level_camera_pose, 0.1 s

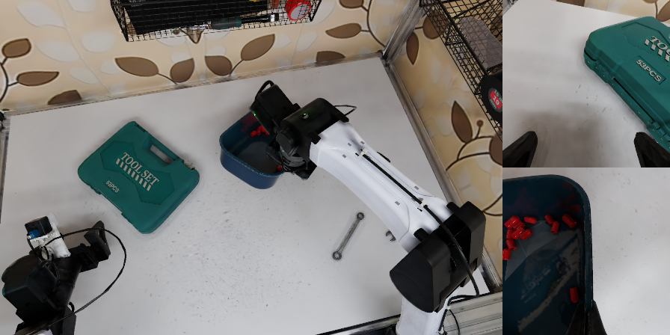R 101 649 299, 10 96 25, 79 8 -60, 3. L -373 721 151, -13 53 84, 96 -16 25, 94. Camera 774, 1 92 40, 100 -1 0
R525662325510596525579508440003 L407680288487553584596484525094

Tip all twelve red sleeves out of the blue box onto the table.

R525663325510596525579507440000
